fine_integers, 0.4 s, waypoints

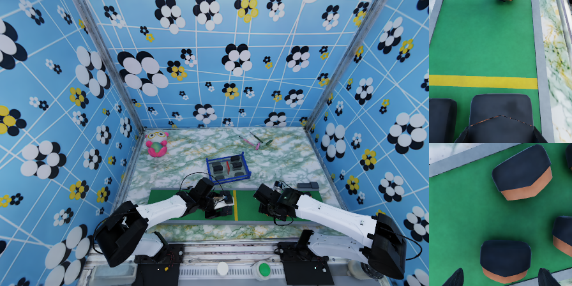R 156 -186 82, 27 -9 -96, -34 -94 -1, 66. L 166 26 69, 2 -71 -71, -100 -2 -1, 52. Camera -112 64 893, 63 0 -77, -1 -100 -1
15628,-18580,8193,30257,-5374,4461,6633,16569,2649,6948,17795,-17510,7523,5227

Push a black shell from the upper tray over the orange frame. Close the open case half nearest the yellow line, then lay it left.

15970,-19551,8289,29741,-5668,5170,6642,15512,3089,5675,17635,-17551,6903,3766
